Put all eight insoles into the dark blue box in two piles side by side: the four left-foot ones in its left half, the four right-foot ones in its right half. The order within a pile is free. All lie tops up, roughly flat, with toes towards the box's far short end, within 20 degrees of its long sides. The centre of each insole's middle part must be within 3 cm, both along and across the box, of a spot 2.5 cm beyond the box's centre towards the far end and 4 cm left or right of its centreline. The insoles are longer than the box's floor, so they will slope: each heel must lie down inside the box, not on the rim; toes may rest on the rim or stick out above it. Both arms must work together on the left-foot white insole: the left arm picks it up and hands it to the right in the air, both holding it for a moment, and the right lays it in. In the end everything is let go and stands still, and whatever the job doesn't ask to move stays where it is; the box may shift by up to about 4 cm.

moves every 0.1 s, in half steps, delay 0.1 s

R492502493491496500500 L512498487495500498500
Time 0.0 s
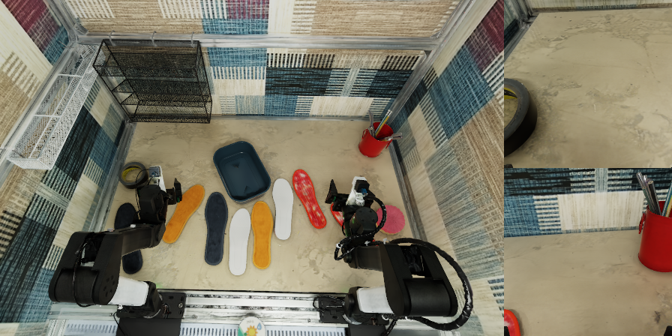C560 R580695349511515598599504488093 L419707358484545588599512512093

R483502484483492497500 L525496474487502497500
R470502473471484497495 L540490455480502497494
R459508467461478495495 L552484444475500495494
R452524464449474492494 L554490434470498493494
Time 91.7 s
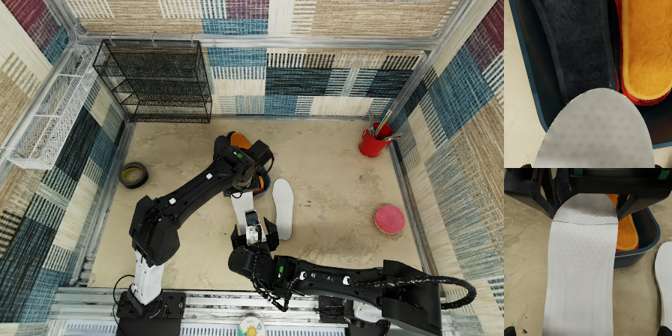C560 R498693315482546587598498521085 L491697345495597523598500521070

R479532538502500504500
R480524531
R479516524501498506500
R482512523501498506500
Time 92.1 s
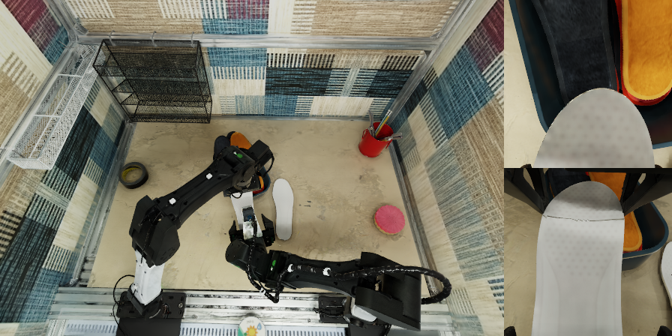C560 R496699320484546587598497519085 L491697345495597523598500521070

R483510520
R486506516
R485506514
R486506516
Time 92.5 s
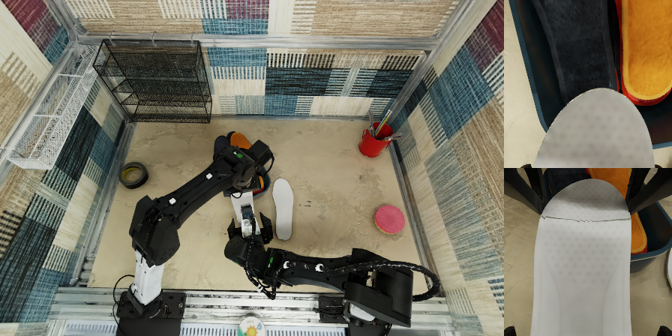C560 R495700322485546588598498518085 L491697345495597523598500521070

R486508516
R489508514501498502494
R491506509501496502494
R492502506501496502488
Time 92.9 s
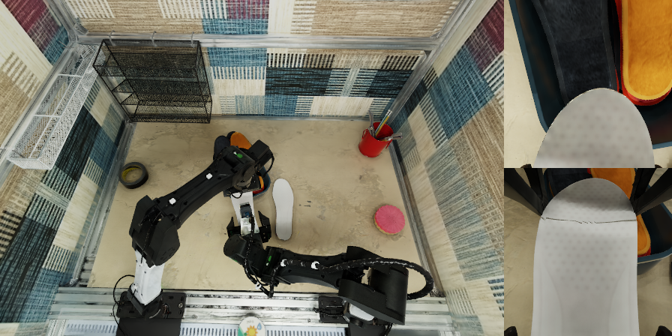C560 R494702323485545588598498518081 L491697345495597523598500521070

R494500505499496503488
R496500505499498503488
R496500505499498503488
R496500505501498502488
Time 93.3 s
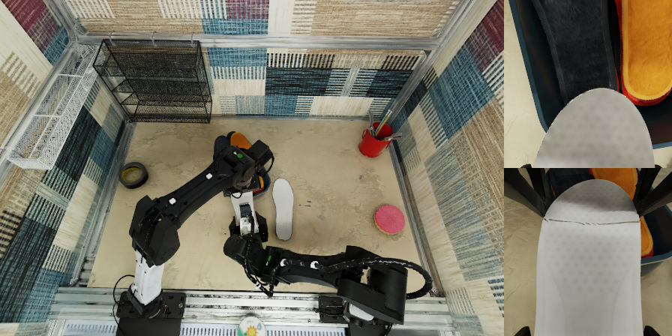C560 R494702324484545588598499519064 L491697345495597523598500521070

R496500505501498502488
R496500505501498502490
R497500504501498502494
R496500502499498503494
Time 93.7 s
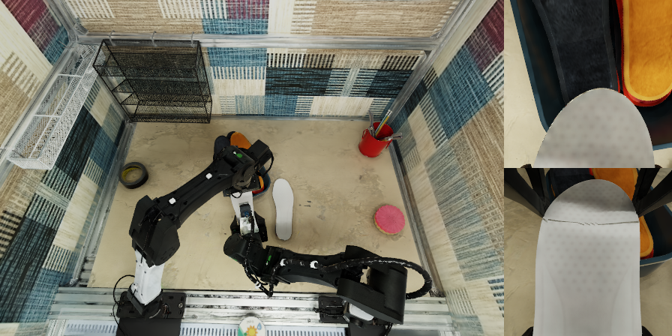C560 R494702324484545588598499519058 L490697345495597523598500522070

R498500501498498501494
R497500499498498501504
L503502496
L503502496
L503502496
L503500496
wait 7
L502500499500500500520
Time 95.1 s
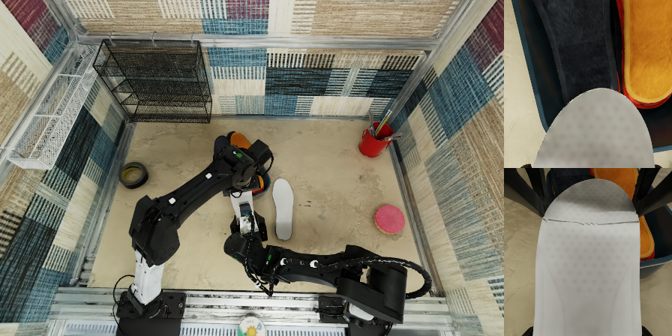C560 R494702324483545588598499519058 L490697346495597524598500522070

L502498499500500500520
L503498501500500500514
R505496502 L496496506
R506496504504504498500 L494480505
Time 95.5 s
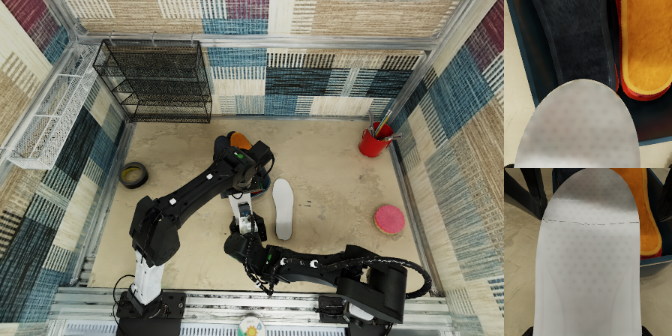C560 R493702324481547586598500522058 L491697344496597522598500521090

R506496504504504498500 L494466501
R506496504504504498500 L480444492
R506496504504504498500 L465432484
R505496502 L442438478502500504500
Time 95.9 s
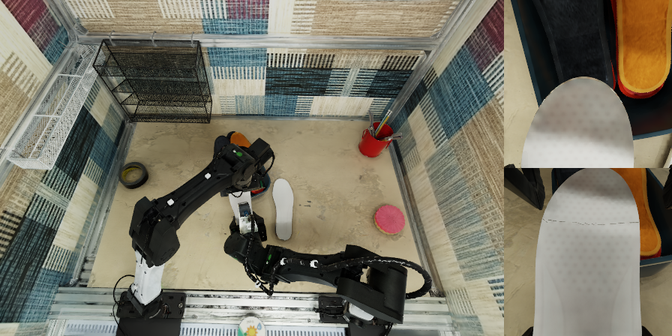C560 R493702324481546587598500521058 L491693344496597522598499521090

R505496502 L426444479
R503498501 L415468483
L405494486500502504500
L407508489
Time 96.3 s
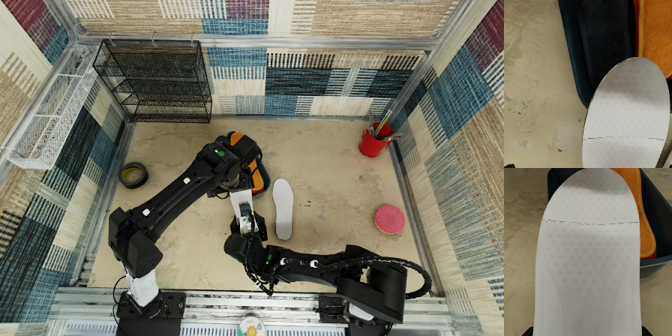C560 R494702324483546587598499520058 L481684339496597523598499521090

L415508492
L422502497504506500500
L424500501506506499500
R495496512501498502500 L423502499504508500500
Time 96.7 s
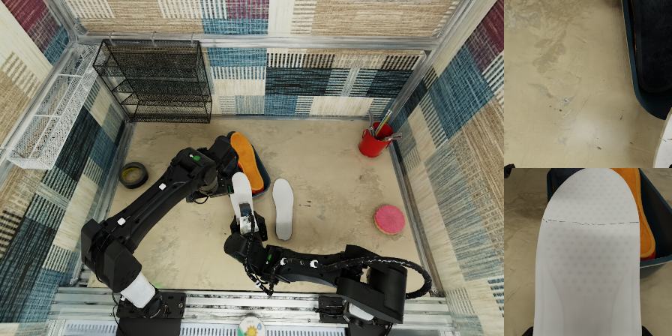C560 R494702324483545587598499520058 L466685336494598521598501520090

R493492526499496503500 L423504499504508500500
R486486548501492506500 L423504499504508500500
R478482563500488509500 L422504497504508500500
R468482570498482510500 L422504497504508500500
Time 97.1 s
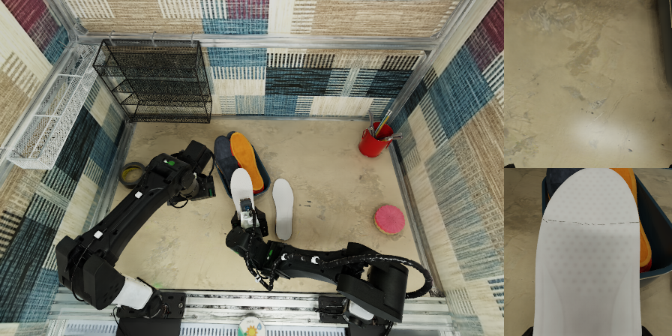C560 R494700329483545588598499519058 L453685334495598522598501519090

R462488571498478510500 L424504496504508500500
R459496570497476508500 L424506496503508501500
R459500568497476508500 L424506496503508501500
R457502569497474508500 L427506497503510501500
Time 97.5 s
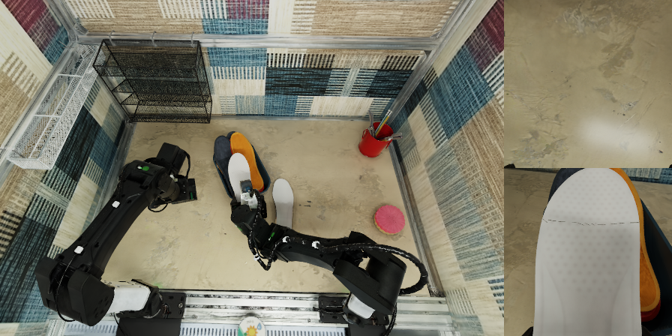C560 R492696342477543587597504523058 L440685332496597522598500519090

R455504570497474508500 L430506495503510501500
R457508569497474508500 L443506498503510501500
R458512564497476508500 L455506500503510501500
R464514543497478508500 L471506504503508501500
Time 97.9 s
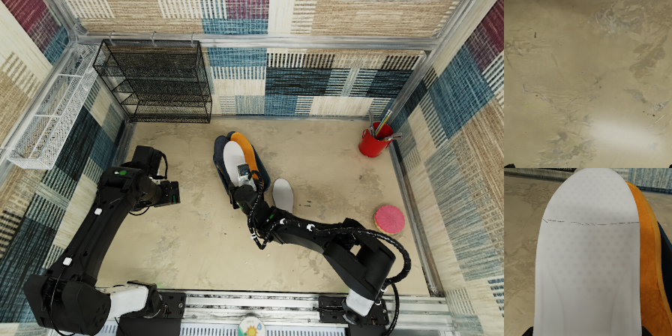C560 R489695354470543585595507530058 L429686330496597522598500517090

R466516535499480507500 L485506505503506501500
R468516530499482507500 L492504506
R471514531499484507500 L495504507
R476514528499486507500 L495504507
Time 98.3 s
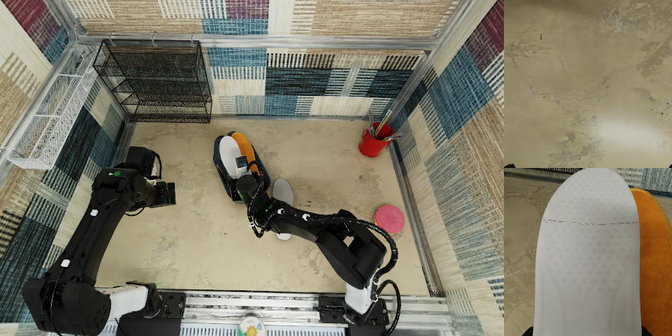C560 R486697360465543583593509535058 L427686330497598522599500515090

R479510520500488504500 L494504505
R479512515500488504500 L494504505
R479512515500490504500 L494502505
R480514519498490505500 L496500506
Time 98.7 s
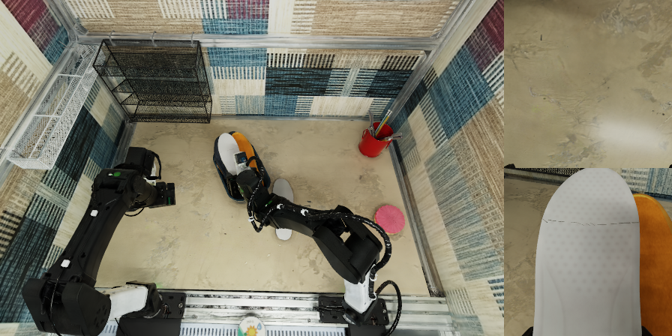C560 R485697363462543582592510537058 L427686330497597522599500514090

R483516520498490505500 L499500503
R485516519498490505500
R484514513500490504500
R483514506500492504500
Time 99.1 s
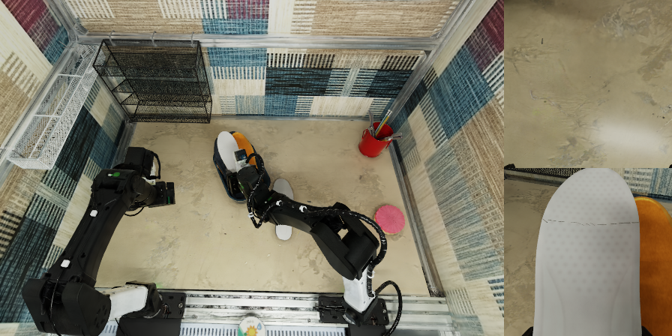C560 R485698366461543581592511538058 L427686330497597523599500514090

R483510502500492504500
R486508503500494504500
R486510503500494504500
R486510503500494504500
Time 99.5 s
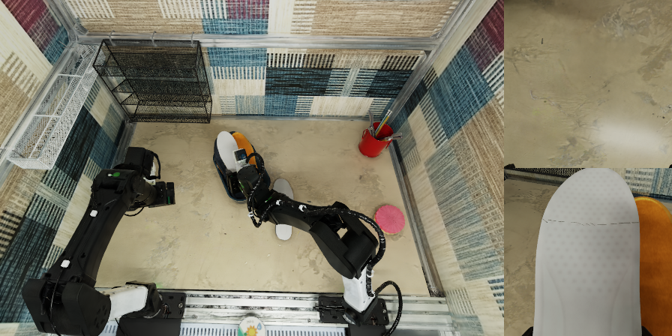C560 R484698366460542581591512539058 L427686330497597523599500514090

R487510502499494503500
R492506502
R496498502
R499496503
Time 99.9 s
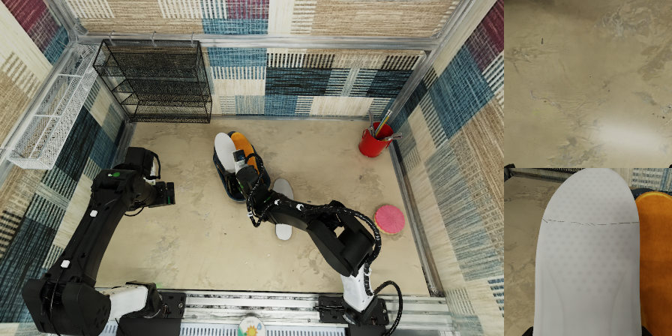C560 R482700366457542580590513541058 L427686330497597523599500514090

hold
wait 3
R502512499
R502524499
R502536499
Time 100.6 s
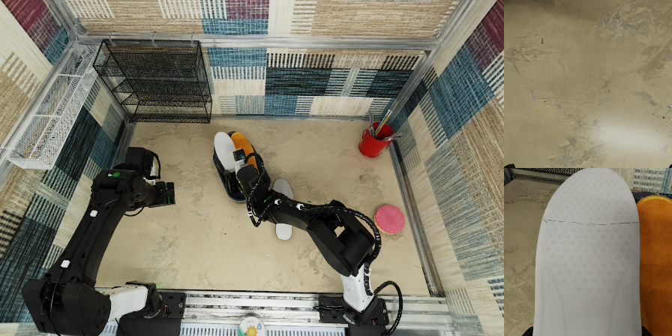C560 R482699367457542580590513542058 L427686330497597523599500514090

R504542498
R504542495
R506532495
R507532492
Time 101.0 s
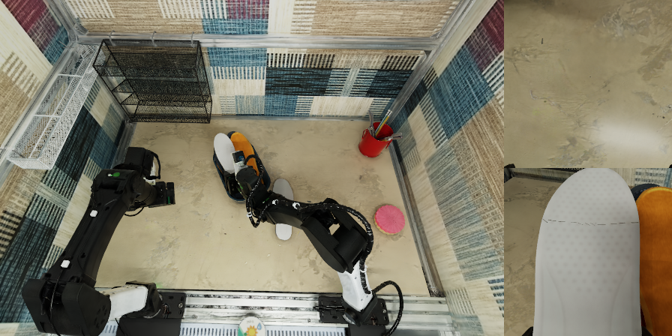C560 R481703368457541580590514542058 L427686330497597523599500514090

R509534491
R509540491
R511542490495500496500
R511540490495500496500
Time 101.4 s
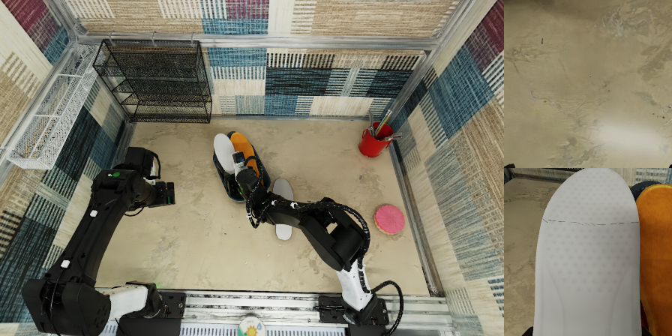C560 R481704368456540581590514542058 L427686330497597523599500514090

R511532490
R510526488
R510524488495500496514
R510524488495500496512
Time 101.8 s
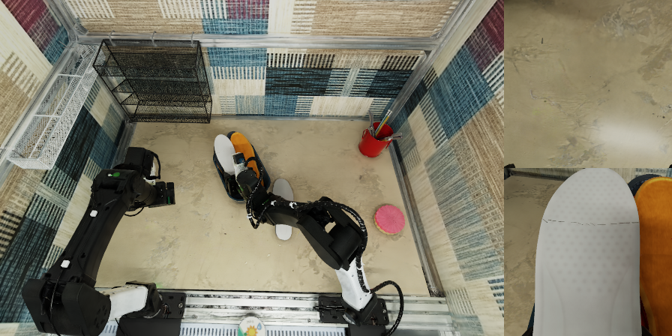C560 R481706368456540581590514542060 L427686330497597523599500514090

R510524488495500496508
R510522488
R508520489
R504512494
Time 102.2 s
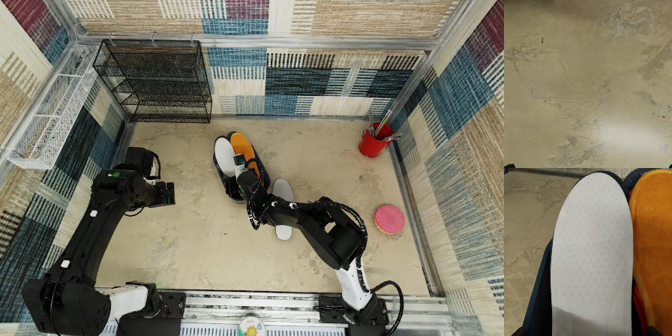C560 R482707367457541580590513542070 L427686330497597523599500514090

R501504497
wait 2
R502484495
R504468491
R511436481
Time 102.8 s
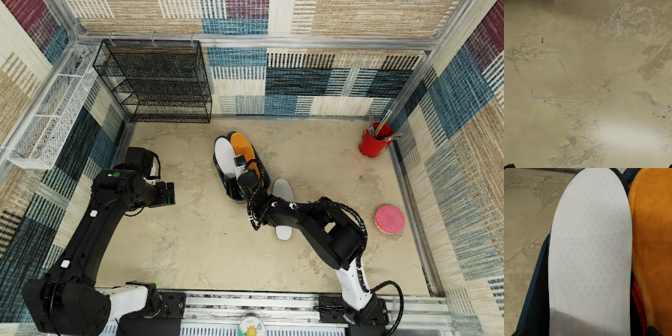C560 R483708367457542580590513541070 L427686330497597523599500514090

R515400472
R525382460498506501500
R534388453496510500500
R548436440488516495500
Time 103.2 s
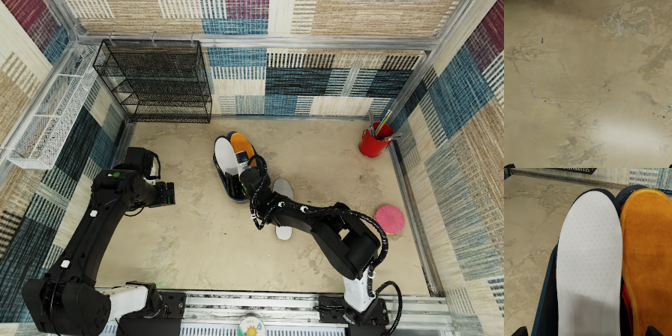C560 R486696364458542580590513541070 L427686330497597523599500514090

R556480429481518489500
R564512427476522488500
R566518428477524489500
R568512431479526490508
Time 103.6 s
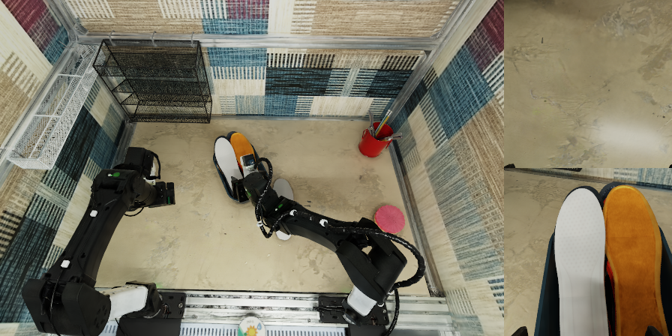C560 R493692354465550579593511534070 L427686330497597523599500514090

R567506432480526492508
R566502435483526493509
R567504434483528493505
R570508431482528491507
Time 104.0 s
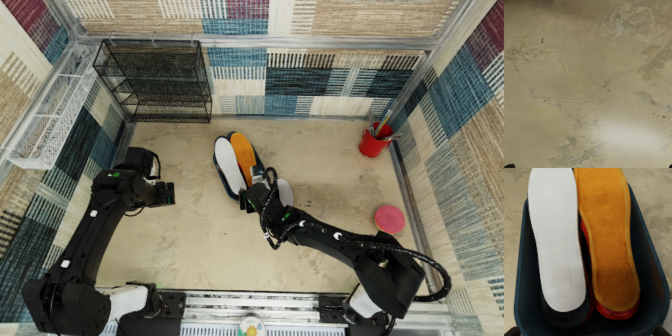C560 R502695344475559577597509524080 L427686330497597523599500514090

R572510430482528491505
R575510431482528491500
R575510431482528491500
R575510431481528489500
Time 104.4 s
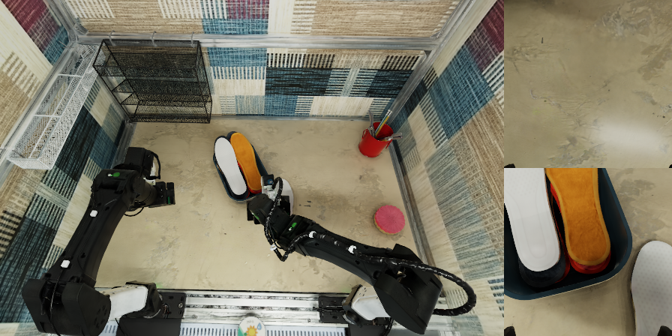C560 R510697334485566574599507513085 L427686330497597523599500514090

R570510435483526489500
R559508448488522490500
R555506454489520492500
R549504459492520493500
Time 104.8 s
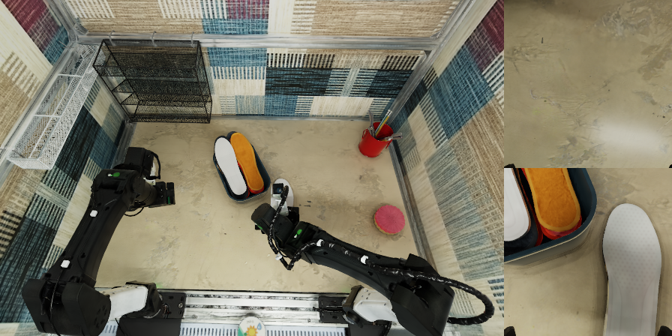C560 R518699326494572569600504504085 L427686330497597523599500514090

R546498463494518492500
R542498467495516494500
R535496476496512493500
R532494479499510494500
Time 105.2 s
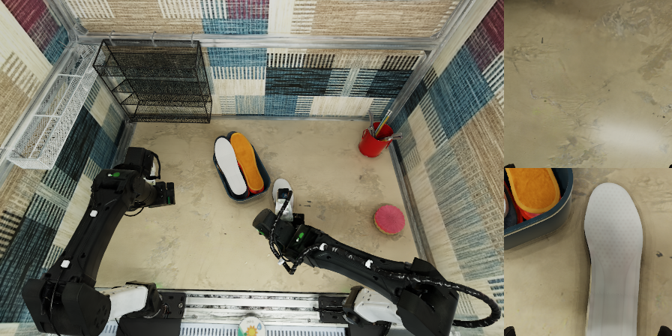C560 R522700322500575566600502498085 L427686330497597523599500514090

R530494480499510494500
R529492478499510494500
R529492478499510494500
R529492478499510494500
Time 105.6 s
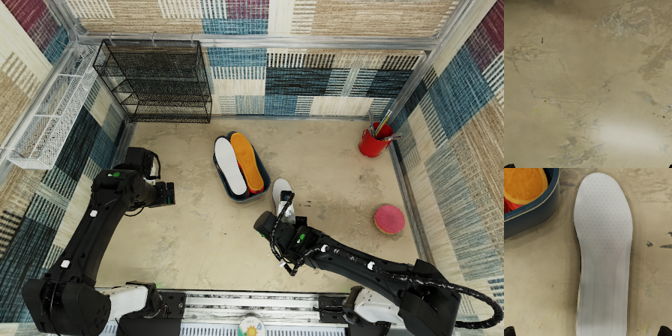C560 R524701319502577564600500496085 L427686330497597523599500514090

R528490484500508496500
R525490487503508496500
R521490492503506496500
R519490493503506496500
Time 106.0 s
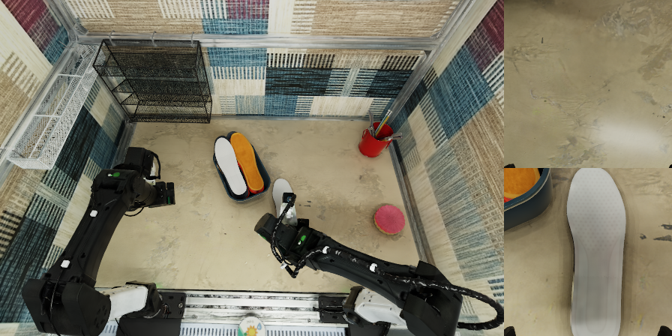C560 R525701318504578563600500494085 L427686330497597523599500514090

R517488494503504496500
R517488494503504496500
R513490495503504496500
R510494497
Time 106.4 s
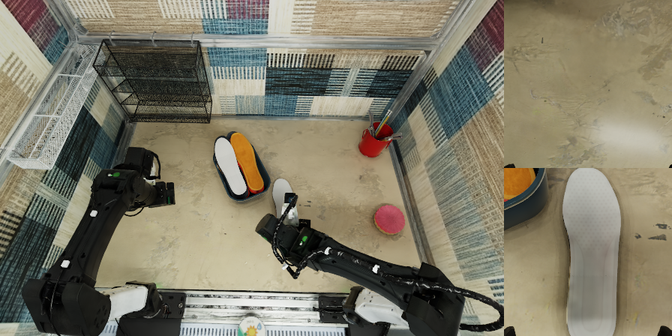C560 R526700317505577563600500493085 L427686330497597523599500514090

R505500497
hold
hold
hold
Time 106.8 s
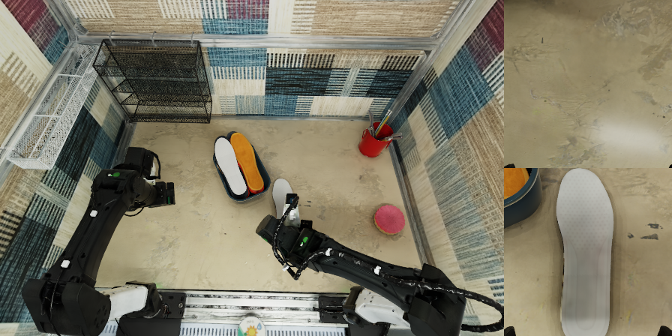C560 R528700317507577564600498492085 L427686330497597523599500514090

hold
R498516514
R499534525
R499558538
R497574551500496500500
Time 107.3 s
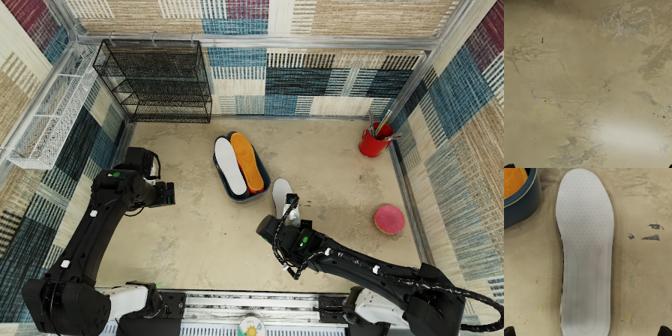C560 R528702318507576564600498491085 L427686330497597523599500514090

R492580554499492503500
R483572554501490506500
R477548543503490510500
R474538538503490510500
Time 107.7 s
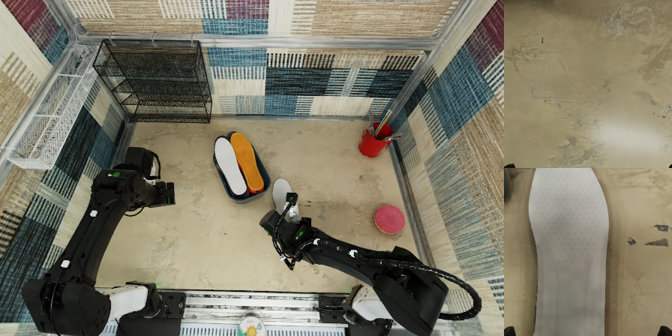C560 R531715324511577562599494490085 L427686330497597523599500514090

R476534532503492510500
R483538529501492506500
R489540522500494504500
R489532519500494504500
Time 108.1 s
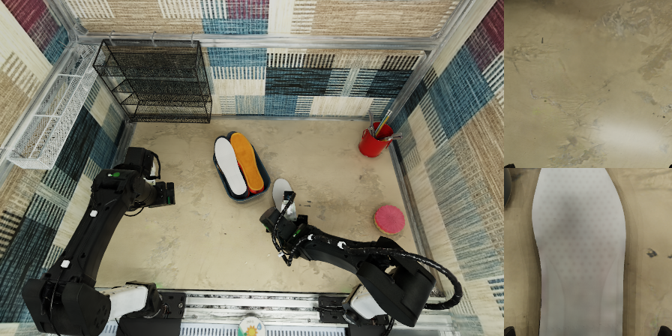C560 R529720328508577564600497492085 L427686330497597523599500514090

R487526518500494504500
R490522516500494504500
R491524513500494504500
R493526513497496504500
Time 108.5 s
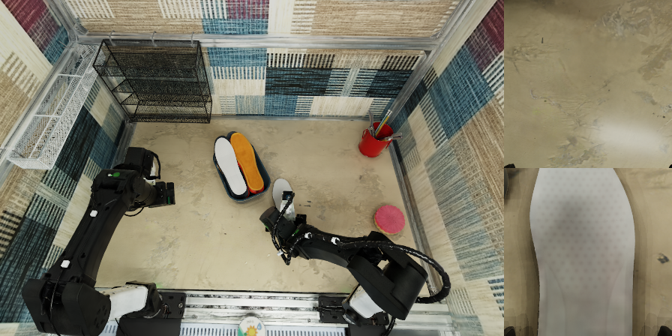C560 R529723330507576565600497492085 L427686330497597523599500514090

R494524510497496504500
R493520508497496504500
R493518508497496504500
R492518506497494504500
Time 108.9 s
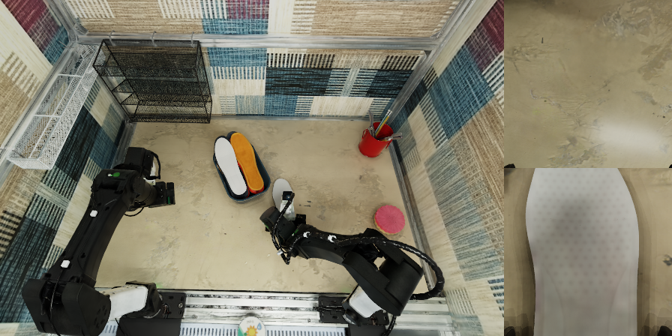C560 R529724330507576565600498492085 L427686330497597523599500514090

R496518505496496502500
R496514505
R496514505
R496512505
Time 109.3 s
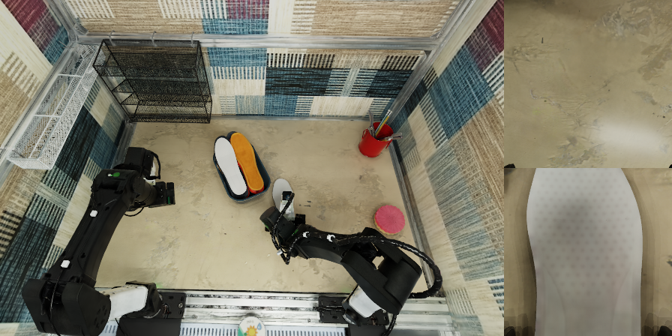C560 R528725330507576565600498492085 L427686330497597523599500514090

R496512505
R496510505
R496506502
R498506501
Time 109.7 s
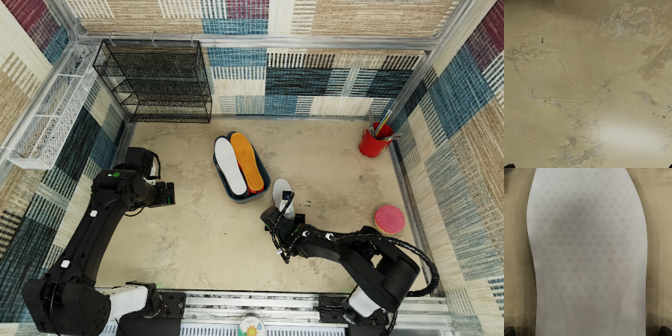C560 R528726331505576564600499493085 L427686330497597523599500514090

R499506498
R501506497
R503506496
R503506496
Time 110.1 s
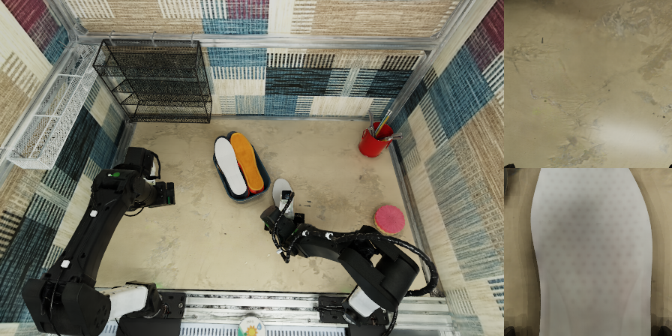C560 R527726332504576565600500494085 L427686330497597523599500514090

R503506496497498499494
R503506496497498499494
R504506495497500499488
R504506494497500499488
R504506494497500499488
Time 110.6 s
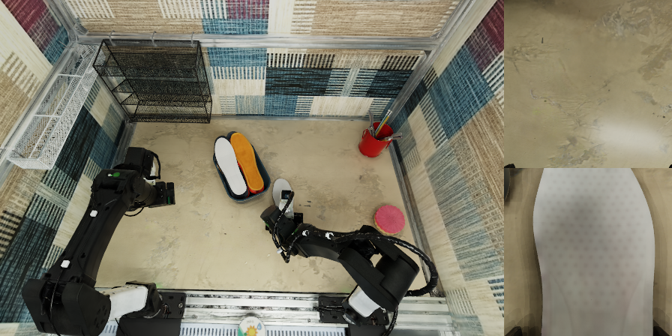C560 R527726332504576565600500494074 L427686330497597523599500514090

R504504494497500499488
R504504494497500499488
R504504494497500499488
R504504494497500499489
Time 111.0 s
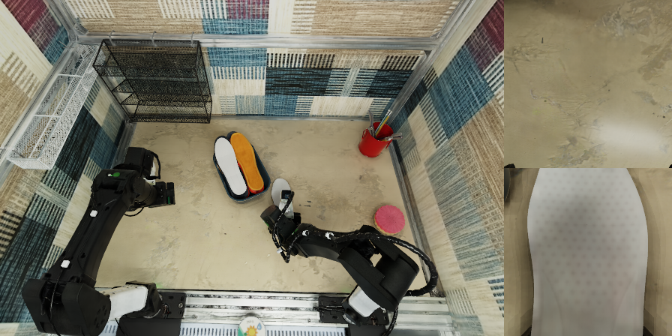C560 R527726332504576565600500494059 L427686330497597523599500514090

R505504493499500498494
R507490492501500497494
R508476489505500497494
R511446483512500496504
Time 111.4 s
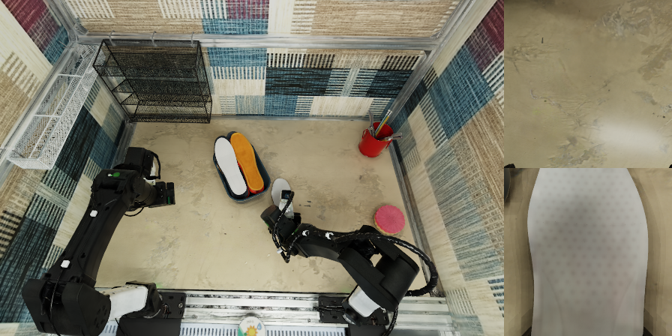C560 R527726332504576565600500494059 L427686330497597523599500514090

R514414484520502499500
R513374486531502500500
R511344495543504501500
R511332499547504500500
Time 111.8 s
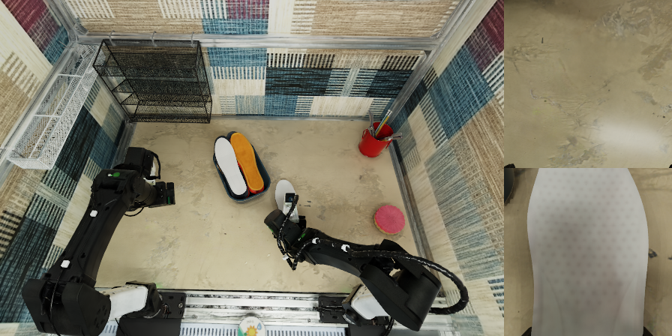C560 R530717327504574567600498496059 L427686330497597523599500514090

R514334502547504499500
R499366530540500495500
R477388557534494496500
R455420579528488497500
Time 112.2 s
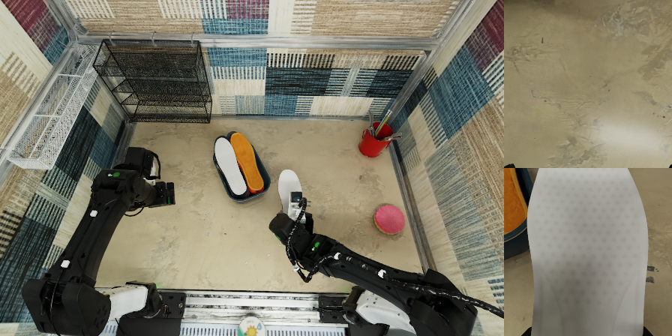C560 R531700326503563578600497499059 L427686330497597523599500514090

R444440589523486502500
R436450595522482507500
R427448595522480511500
R422440598522478513500
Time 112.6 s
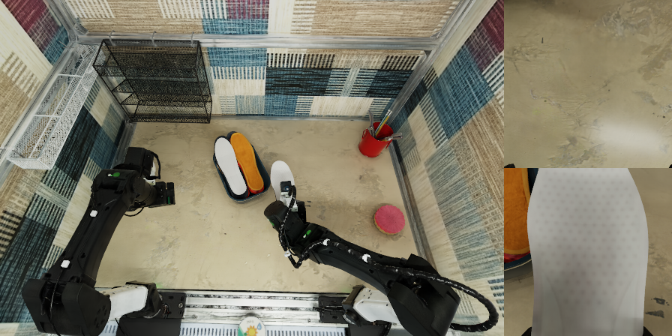C560 R527701335501563578599490506059 L427686330497597523599500514090

R419438600523478515500
R421438601523478515500
R423442600522478513500
R424442597522478513500
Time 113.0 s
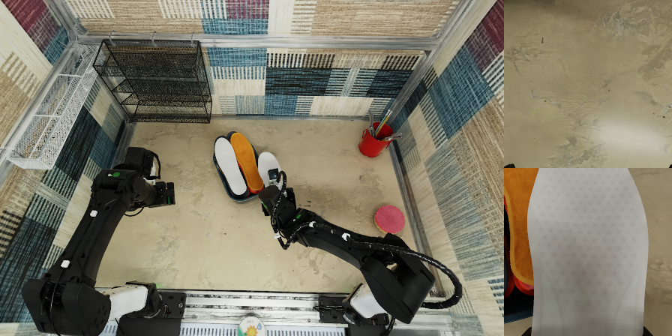C560 R518703346493563577598491516059 L427686330497597523599500514090

R422440598522478513500
R424440597522478513500
R428440593522480511500
R442438577522486511500
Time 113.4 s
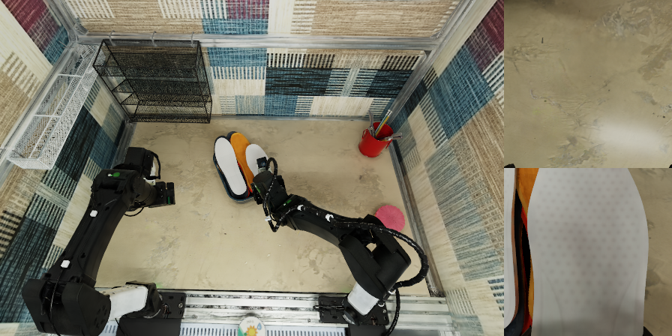C560 R510705357485564576596491526059 L427686330497597523599500514090

R449438567522488511500
R455438561522490511500
R459440561520490512500
R464440557519492511500
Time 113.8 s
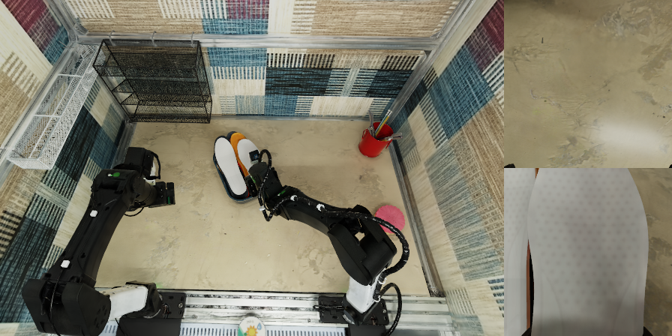C560 R504705364480564574594491533059 L427686330497597523599500514090

R470440547519494511500
R473440543519496511500
R474444540518496509500
R473446543518498509500
